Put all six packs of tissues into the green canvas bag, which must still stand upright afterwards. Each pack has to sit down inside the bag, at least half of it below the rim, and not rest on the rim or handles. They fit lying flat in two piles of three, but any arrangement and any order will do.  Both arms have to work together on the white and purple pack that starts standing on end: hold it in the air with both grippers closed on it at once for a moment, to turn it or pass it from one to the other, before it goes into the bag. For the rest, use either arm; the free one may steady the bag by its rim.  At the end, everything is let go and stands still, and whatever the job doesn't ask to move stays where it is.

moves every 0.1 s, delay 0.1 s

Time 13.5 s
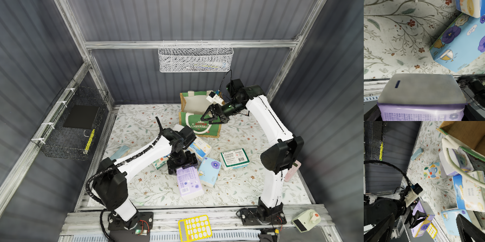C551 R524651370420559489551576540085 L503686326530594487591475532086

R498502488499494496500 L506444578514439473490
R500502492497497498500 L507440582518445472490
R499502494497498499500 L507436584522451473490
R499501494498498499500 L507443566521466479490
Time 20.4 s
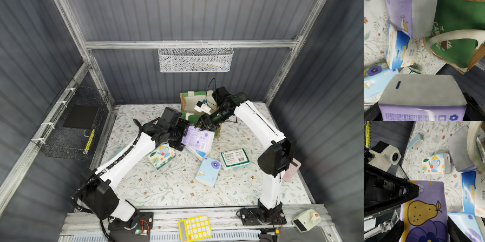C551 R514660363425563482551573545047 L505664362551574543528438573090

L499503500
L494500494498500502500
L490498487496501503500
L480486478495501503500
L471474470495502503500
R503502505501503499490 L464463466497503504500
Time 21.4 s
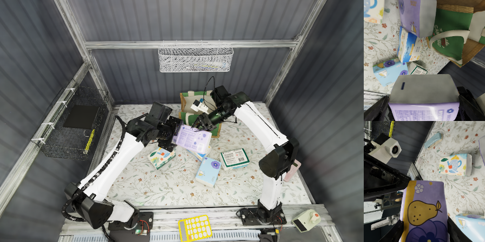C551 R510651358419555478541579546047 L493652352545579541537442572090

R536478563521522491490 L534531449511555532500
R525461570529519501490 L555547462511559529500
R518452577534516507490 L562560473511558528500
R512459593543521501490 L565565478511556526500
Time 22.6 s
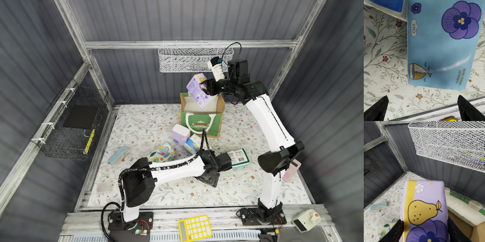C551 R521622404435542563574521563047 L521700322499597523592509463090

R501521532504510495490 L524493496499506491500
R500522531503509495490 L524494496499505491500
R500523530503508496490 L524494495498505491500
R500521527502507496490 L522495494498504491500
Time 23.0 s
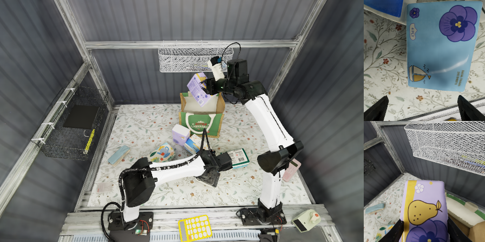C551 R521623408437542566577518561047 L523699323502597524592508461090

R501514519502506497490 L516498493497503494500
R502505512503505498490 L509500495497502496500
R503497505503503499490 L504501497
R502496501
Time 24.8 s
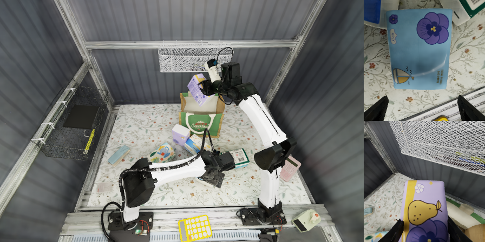C551 R521629413443543570581515557048 L528698321509597521591501458090

R501494498
R501494499
R501496500
R500498500
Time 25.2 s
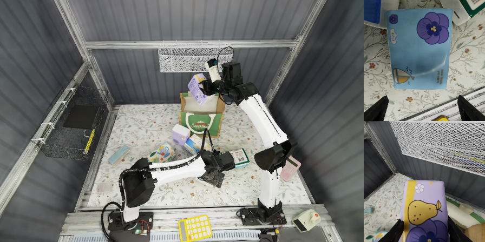C551 R522628413443543570581515557048 L528698321509597521591501458090

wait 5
R500506503499501500490 L502502503501501500500
R500510506499503499490 L504504505501501499500
R499525512496504498490 L503510508
R498539517493505496490 L503515510
R495555520490505495490 L502514511
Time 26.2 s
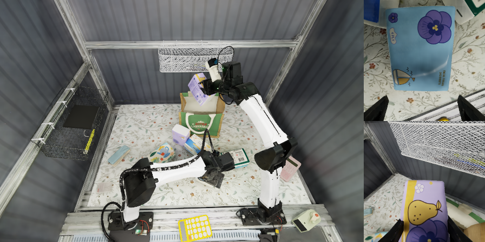C551 R522628413444543571582514556048 L527701322508597521591502458090

R492569523486505495490 L502511510501500499500
R489581523482504495490 L504505507
R487586520480503495490 L504501505
R487584516479500496490 L505502505
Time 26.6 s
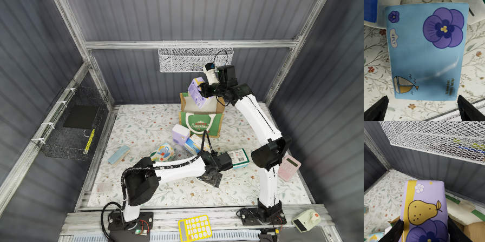C551 R521639417448550569584515553048 L526704323507597521591503458090

R488577512480498496490 L507504506501501497500
R488570510483496497490 L507510507501501497500
R489568508483493498490 L506515507501501497500
R490570507485491498490 L505520507
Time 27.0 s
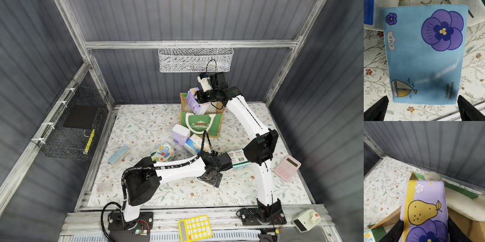C551 R518658421449562560584519551048 L527706324508597522591502458090

R490571507486489497490 L506521507501501497500
R494574506488489493490 L505521507
R497572506491490491490 L503524507500500499500
R499566505492494491490 L501523506
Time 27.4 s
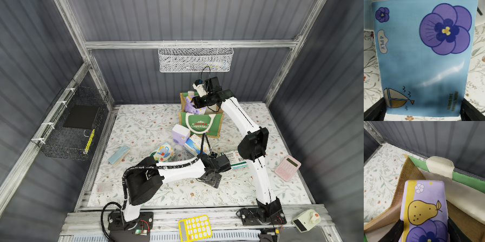C551 R514673423446568549580522557048 L527710324509597523590501457090

R500559503492498491490 L500522505
R501554503492502492490 L499517503499500501500
R503552504492504492490 L498515503
R502545502493504493490 L497507501498500503500
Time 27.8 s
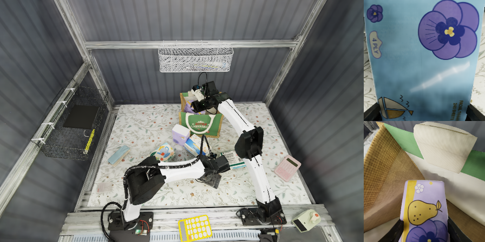C551 R515683425450573546580518557048 L527713325510597523590501457090

R499539500493503495490 L496500499498500504500
R498533498494502496490 L498499500498500503500
R497531498494501497490 L500499501499500502500
R498531498494501498490
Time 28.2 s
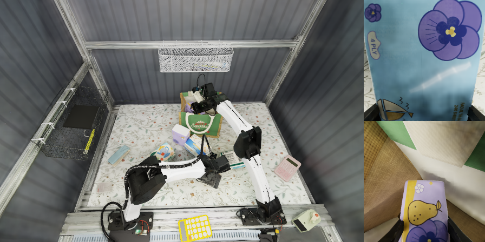C551 R515686425453575547581516556048 L527713325509597523590501457090

R499531498493501498490
R499531498493501498522
R498531498493501498522
R499528497494500498520
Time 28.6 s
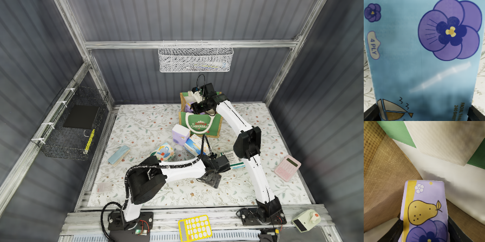C551 R515688425453575546582516556058 L527713325509597522590502457090

R499519497495500498500
R500510497497500499500
R500505497
R501502498
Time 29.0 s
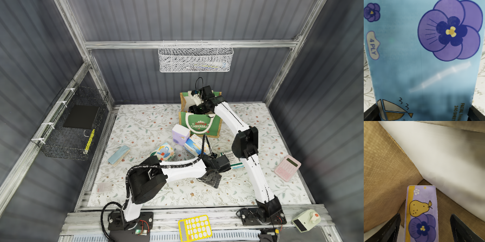C551 R515693425454578543582517555068 L527713325508597522590502457090

R500494498499500502500
R499486498499500505500
R501467499501503511500
R503447500502505516500
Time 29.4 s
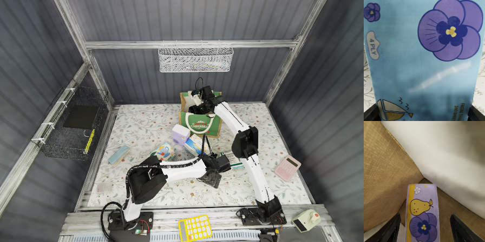C551 R514693424454578542582520554068 L527713325508597522590502457090

R509429498506506516500
R512410496512505514500
R517403489518502509500
R517404485521500504500
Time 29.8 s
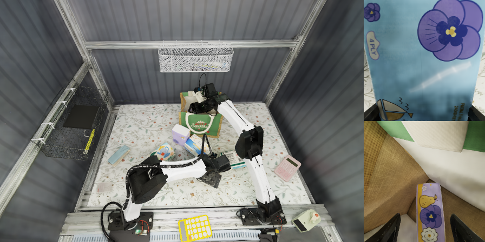C551 R516679421448572546582527550068 L527713325508597522590502457090

R515415479522498500500
R516425478523497497500
R513445479518497496500
R508456482514497497500
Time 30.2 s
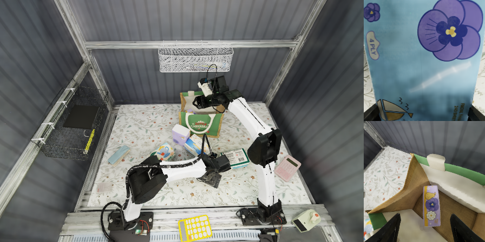C551 R521659414448565555582519554068 L527713325508597522590502457090

R503468491511498499500
R503479495508498499500
R503483498507499500500
R503482499507499500500
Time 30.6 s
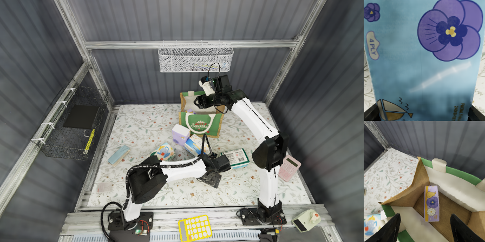C551 R521656412447563556581517557068 L527713325508597522590502457090

R503480499507499500500
R503478499507499501500
R503480499507500501500
R502484499505500501500
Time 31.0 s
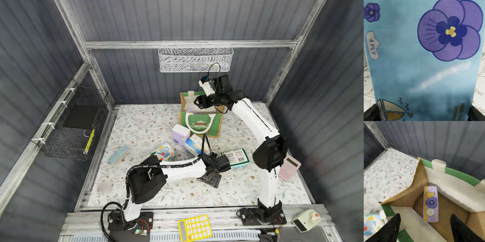C551 R521654412447562558580515558068 L527713325508597522590502457090

R502492500
hold
R500504502
R500504502
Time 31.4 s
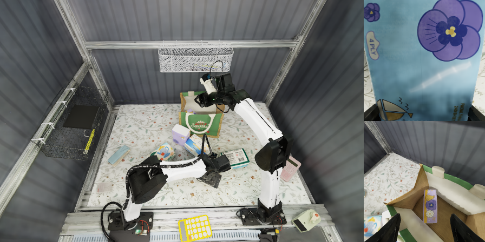C551 R521650411446559560580513558068 L527713325508597522590502457090

R500504502
R500504502
R500504501
R500504501
R500504501
R500504501
R500504501
R500504501
R500504501
R501504501
R501502500
hold
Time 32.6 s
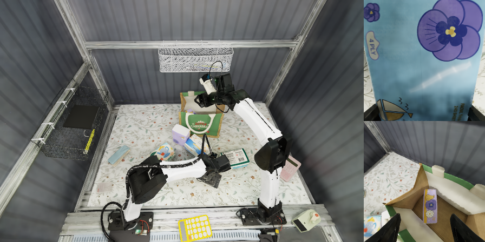C551 R521651411446560560580513558068 L527713325508597522590502457090

hold
hold
R495501487493495505516 L500500500500500500460
R491502474486489510516 L500500500500500500460
R488496453474482519509 L500500500500500500460
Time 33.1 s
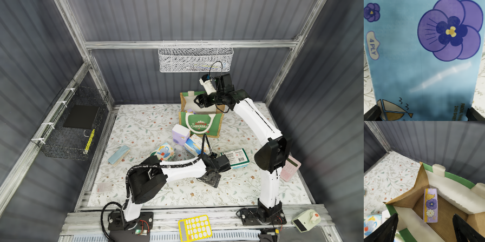C551 R521652410445561557579516559079 L527713325508597522590502457086

R489488437465477527500 L500500500500500500460
R493482426460475529500 L497496495499499501460
R495482418456474529500 L495492490497499502490
R494488414459475520500 L492483480494500503490
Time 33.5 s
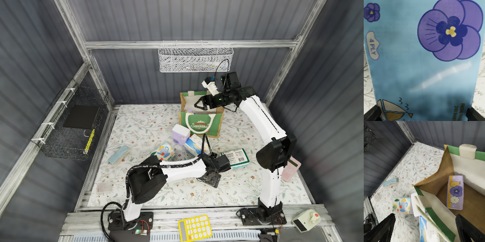C551 R520650397425559528561548563084 L527713325508597522590503457086

R494493414463476512500 L489475471491501503490
R494501432474481504500 L488467464486499501490
R494506450483485500500 L487460459482497498490
R494505469490490500500 L486445463481483492490
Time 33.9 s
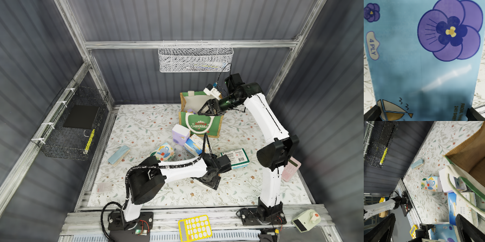C551 R521647378417556497545571554084 L525710320504599513590502457086

R494501483495494501500 L486431469482470488490
R495498489497496502500 L487426491492454484490
R495498491498497503500 L487428511500444483490
R495498491498497503500 L487437533509439481490
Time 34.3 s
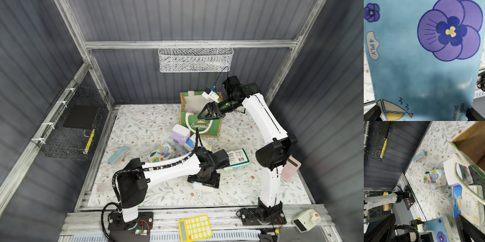C551 R520649374418557492545572553084 L523693314513599503598488483086

R495498491498497503500 L487444548516438481490
R495498491497497503500 L489445562524442478490
R495498491497497503500 L492441572531446474490
R496498492498497502500 L494437577538457473490
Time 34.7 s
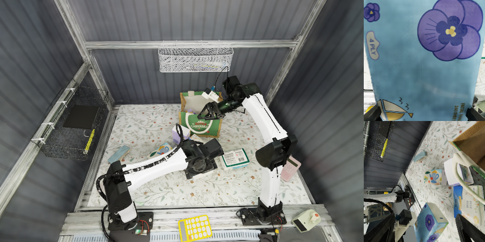C551 R520649374418556491544573553084 L520680327520595526590472533086

R497499493498498502500 L493435577542467475490
R499499495 L491451558534479482490
R500499497 L491465539524487488490
R501496499 L494474521516493492490
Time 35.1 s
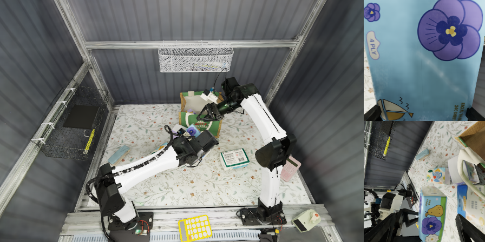C551 R519649372417554488542575552084 L519669347522577559571446544086

R501496499 L497477511511496494490
R501496499 L497478507509498495490
R501496499 L496479505508498495490
R501496499 L496480504507498496490
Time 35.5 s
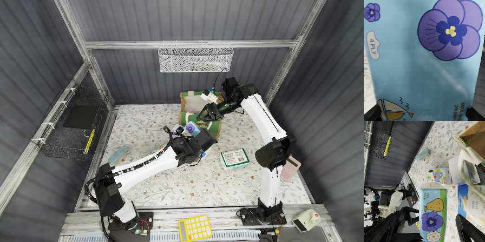C551 R519649372417554487541575552084 L519668350522573564569442543086

R501496499 L495480503507498496490
R501496499 L496483502506499496490
R501497500 L497488501504499497490
R501498500 L499496501
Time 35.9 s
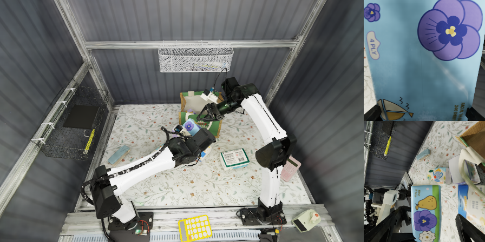C551 R519649372417554488541575552084 L517663351524569568566437541086

hold
L502503500
L501504499
L501504499
L501504499
L501503499
L501503499
L501503500
L501503500
L501503500
L501503500
L501503500
L501502500
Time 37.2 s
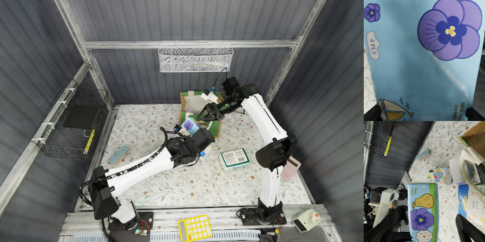C551 R519648372417554488541575552084 L517662351524568570565436540086

hold
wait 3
R494502504502500500500
R487503507504501501500
R475510505504500501500
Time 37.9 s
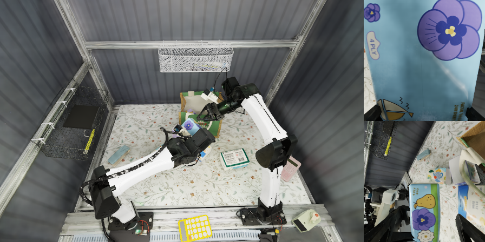C551 R519648372417554488541575553084 L517663351523568569565436541086

R465519500503500501500
R467522496501499500500
R474520497500499499500
R486511502
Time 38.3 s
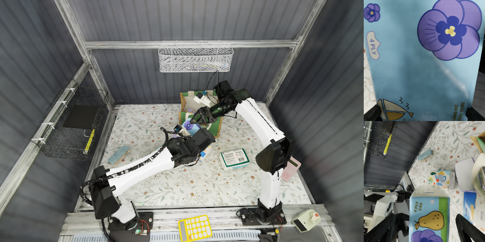C551 R510652370416553487538574556084 L517663351523568569565436541086

R494508503499501499500
R496508501
R497508500
R497508500498501499460
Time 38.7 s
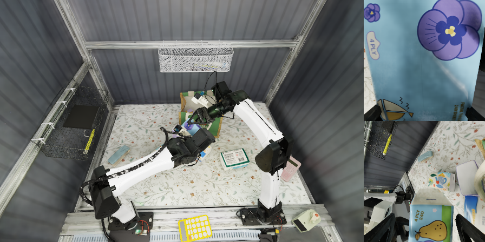C551 R508653370416553488538573557084 L517663351523568569566436541086

R497508500498501499460
R496505498497500500460
R493500493496498501460
R494500493496498501460
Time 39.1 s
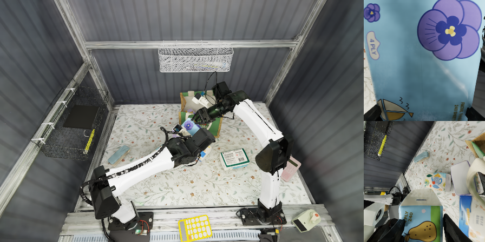C551 R509655372417555490541571557047 L517662351523568569566436541086

R494500493496498501460
R494500494496498501460
R494500494496499501490
R494500494497499501490
R494500494497498501490
R495500494497498501490
R495500494497498501490
R495500494497498501490
R495500494497498501490
R495500494497498501490
R495500494497498501490 L501500500500501500514
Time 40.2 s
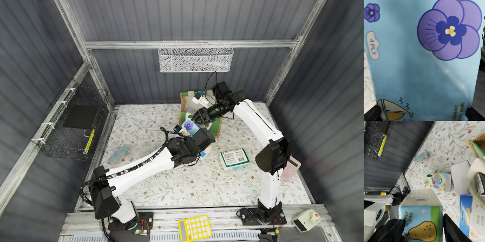C551 R509655372417555490541571557047 L517662351523568569565436541086

R495500494497498501490 L501500500500501500505
R495500494497498501490
R496500495497499501490
R498500497497499501490 L502499501
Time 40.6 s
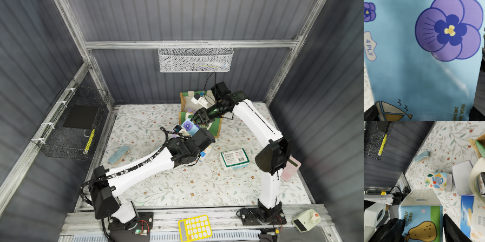C551 R508655371417555490541571557047 L517663351523569569566437541090

R498500497497499501490 L502499501
R498500497497499501490 L497497495500499501500
R498500498497499501490 L491494490499498502500
R499500498 L483483477499497503500
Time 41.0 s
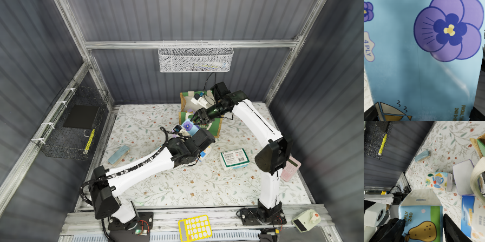C551 R508655371418555489541572557047 L517663350523569568566438542090

L476471466499497504500
R502499503 L474460455500501505500
R506502510505503499490 L473452450501504506500
R510498530516507499490 L460455453503519514500
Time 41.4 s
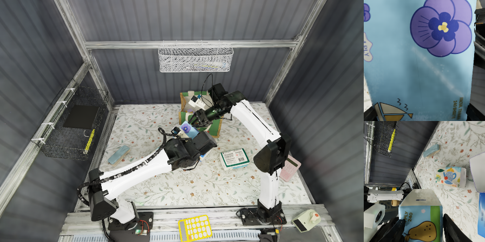C551 R505652364415549478534581549047 L514657342520571567568441543091

R513496547527511498490 L447460457504533521500
R521482570539519499490 L435483482508542528500
R528463580543526502490 L433507507512546533500
R534442577540532504490 L435542533514543539500
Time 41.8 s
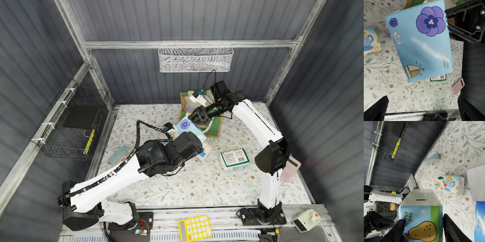C551 R505649372412547489533576556047 L501645334530570565583448518090

R537426573538536506490 L448558542515545542500
R544424574540540501490 L455558543514544538500
R551430577541544496490 L456549542515542532500
R558446577544545483490 L466533530513532522500
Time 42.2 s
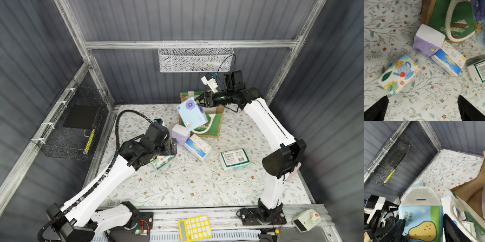C551 R513633389412540526547559566047 L477665348521576562598484486090

R564455573547545472490 L476522520510523515500
R563463563545541464490 L491509508506514508500
R561470555541538460490 L497503501503507503500
R546475542532530468490 L498501497
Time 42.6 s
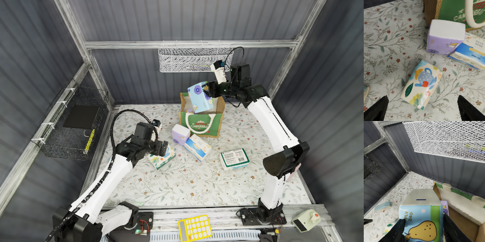C551 R525625406436541565576523561047 L467673355521575562594501467090

R532481532524522477490 L498503496
R524485525517516485490 L498503495
R522485522513513491490 L497503495
R520483519512512494490 L497504495
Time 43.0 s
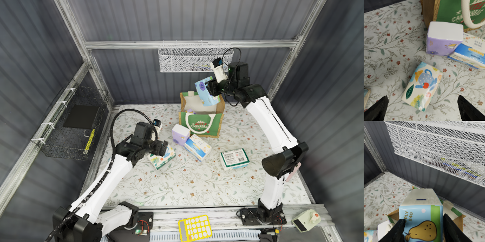C551 R530624411451541577584499554047 L468673355522575563594501465090

R519482517511511495490 L497504495
R518483516511511496490 L498503496
R516483514510510497490 L499500497
R514487512508508498490
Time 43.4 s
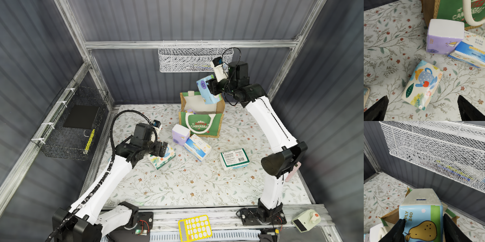C551 R531622413456539581586493551047 L467674354522575563594501465090

R511491508505506499490
R508495505503504499490
R505499503 L499502499
R503500501 L499502499
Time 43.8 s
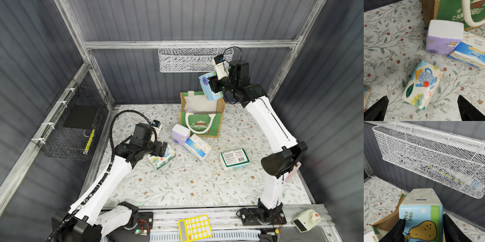C551 R533620415460535585588489546047 L467673354522575563594501465090

L499502499
R500502499
R500502499
R500502499
R500502499
R500502499
R500502499
R499502499
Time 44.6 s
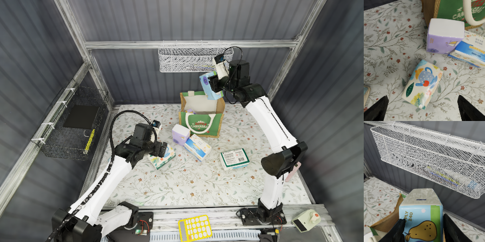C551 R534619415461534585589489545047 L467674354522575562594501465090

R499502499
R499502499
R500502499
hold
R500502499
hold
R498510499497498499490
R496517499494496497490
R495531501490493494490
R494542504487491492490
R493551508485490492490
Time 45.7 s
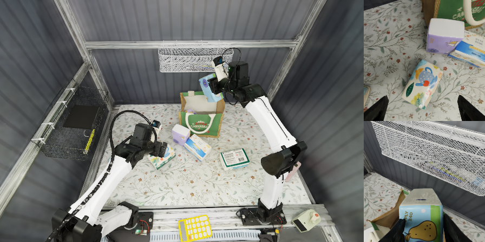C551 R533624415459540582587489549047 L467674354522575562594501465090

R492554509484489492490
R492553508484489493490
R493550506485490493490
R494549505486492494490
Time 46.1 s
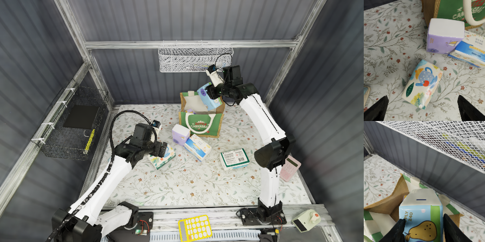C551 R532641419457556571581490557047 L467674354522575562594501465090

R495549504486494494490
R497550505486497494490
R499550506486500493490
R502551505487504491490
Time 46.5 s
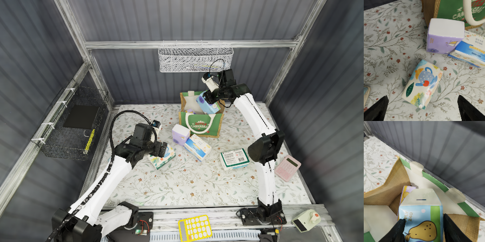C551 R531656422458567561578493562047 L467674354522575562594501465090

R505551505489508489490
R506552505490512488490
R505551506492514487490
R501552504492512488490
